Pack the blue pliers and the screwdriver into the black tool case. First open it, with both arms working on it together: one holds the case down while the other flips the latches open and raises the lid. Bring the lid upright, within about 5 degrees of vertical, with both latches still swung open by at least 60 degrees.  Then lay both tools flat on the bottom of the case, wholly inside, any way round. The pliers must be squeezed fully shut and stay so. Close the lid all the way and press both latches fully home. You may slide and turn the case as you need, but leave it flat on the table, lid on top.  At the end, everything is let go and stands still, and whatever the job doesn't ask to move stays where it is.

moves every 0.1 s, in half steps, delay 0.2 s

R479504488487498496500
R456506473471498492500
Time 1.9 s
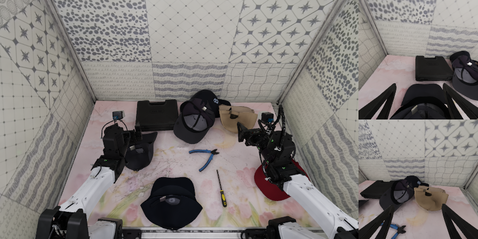C551 R574657376478516596598506521093 L445668379499530596600493503092

R438504462460496487500
R440496456458500486500
R451510453452504484500
R456528450447506483500
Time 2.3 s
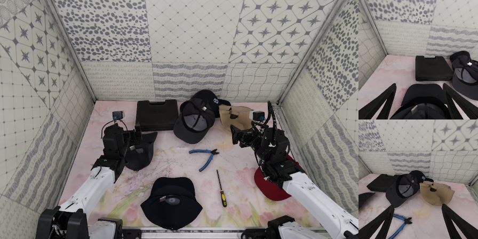C551 R565657372474528592596504526093 L445668379499530596600493503092

R458540451443506480500
R458542449441508479500
R459538447444508478500
R460532445446508478500
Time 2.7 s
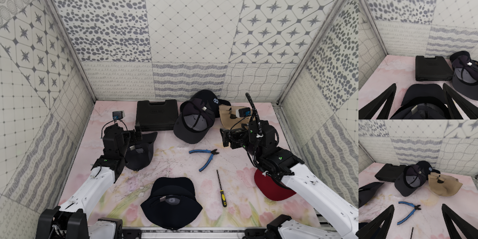C551 R555656367473546585596504528093 L445668379499530596600493503092

R462530443446506478500
R465528442446506478500
R468526443448506477500
R476524445454506479500
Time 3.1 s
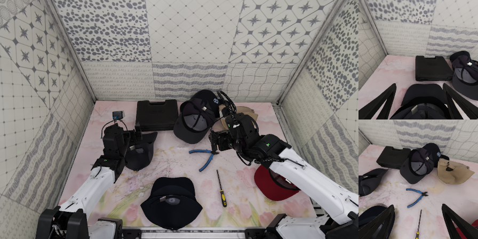C551 R542659360477570567595503530093 L445668379499530596600493503092

R483522449460506480500
R499520460471506485500
R500516465474504488500
R497512468478502490500
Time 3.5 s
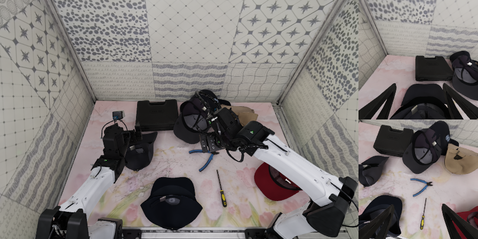C551 R536660355482583554596502529093 L445668379499530596600493503092

R489506472479500492500
R487508473481500493500
R491508473481500493500
R491508474483500493500
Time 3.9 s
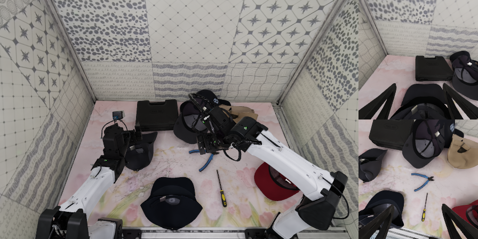C551 R533661352486588545596501528093 L445668379499530596600493503092

R491506474483500493500
R494506477485502494500
R499506483487502494500
R504506485491502495500
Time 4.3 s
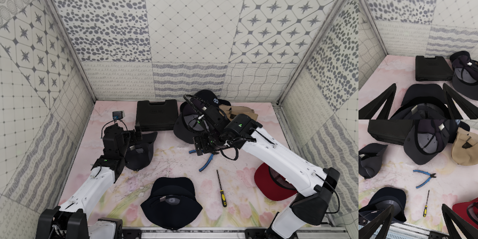C551 R531662350487591540596501529093 L445668379499530596600493503092

R506504487493500494500
R505504489495500496500
R503502488495500496500
R503502490495500496500
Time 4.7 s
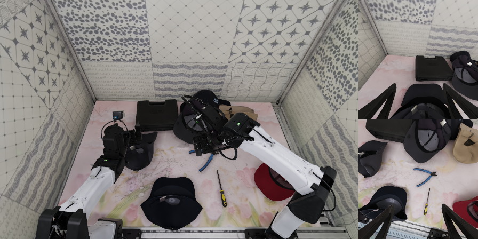C551 R531662349488592537596501529093 L445668379499530596600493503092

R503502490495500496500
R503502490
R502502492
R502502492
R502502492
R502502492
R502502494
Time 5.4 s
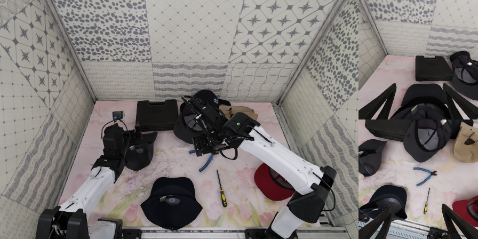C551 R531662349488592537596501529093 L445668379499530596600493503092

R502502494
R502502494
R502502494
R502502494
R502502494
R502502494
R499502496
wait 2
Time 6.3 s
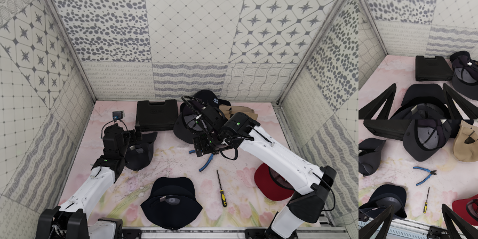C551 R531662348489593536596500529093 L445668379499530596600493503092

hold
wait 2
R511518484496504499490 L502512528494500500500
R522536467494506498490 L503524555487500501500
R532552453490508497494 L504528580483498501500
